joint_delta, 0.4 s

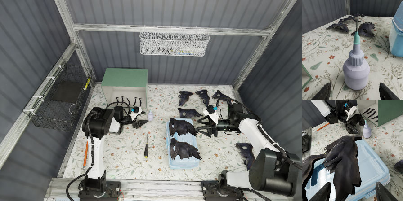R joints -12 78 53 -53 -62 -60, 267 -204 187, 25 86 -45, 88 -40 -27, 62. L joints -9 128 50 56 59 21, 413 92 41, 33 -92 -21, -94 -33 -2, 66. Camera -114 58 877, 62 -1 -78, -1 -100 1

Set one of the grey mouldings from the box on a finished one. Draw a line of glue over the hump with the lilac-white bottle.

R548466427654505625499 L461535532532458462499
